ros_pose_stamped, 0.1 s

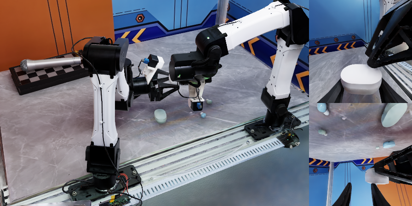R 178 -49 173, 75 -11 -65, 22 97 8, 34. L 212 -17 140, -21 -98 -1, -97 21 -10, 57. Camera -623 446 790, 71 -34 -61, -42 -91 0
right_pose: {position: {x: 0.1779, y: -0.0489, z: 0.1731}, orientation: {x: 0.115, y: 0.901, z: -0.009, w: 0.419}}
right_gripper: {position: 0.0339}
left_pose: {position: {x: 0.2122, y: -0.0172, z: 0.1402}, orientation: {x: 0.418, y: -0.573, z: 0.468, w: 0.527}}
left_gripper: {position: 0.0573}

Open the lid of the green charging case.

right_pose: {position: {x: 0.1803, y: -0.0384, z: 0.1804}, orientation: {x: 0.121, y: 0.921, z: -0.011, w: 0.369}}
right_gripper: {position: 0.0438}
left_pose: {position: {x: 0.2054, y: 0.0150, z: 0.0885}, orientation: {x: 0.498, y: -0.564, z: 0.419, w: 0.509}}
left_gripper: {position: 0.0464}
